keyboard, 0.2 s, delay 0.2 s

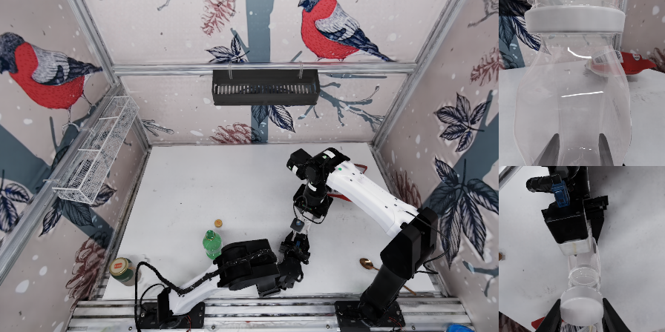R 187 698 384, 1 100 -2, -83 2 56, 39. L 182 838 384, 38 1 92, 92 2 -38, 39. Camera 888, 0 77 64, 100 0 0

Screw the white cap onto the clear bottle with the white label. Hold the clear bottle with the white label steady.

R> a1 f7 w1 x39 L> x39
